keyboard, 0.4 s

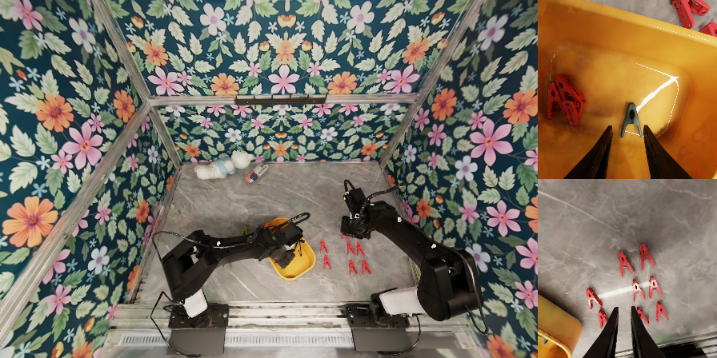R 311 801 377, 6 98 19, 96 0 -28, 16. L 46 850 306, 22 96 18, 69 -2 -72, 38. Camera 904, -1 77 63, 100 1 0

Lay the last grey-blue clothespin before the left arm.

L> d7 f29 w1 k2 j4
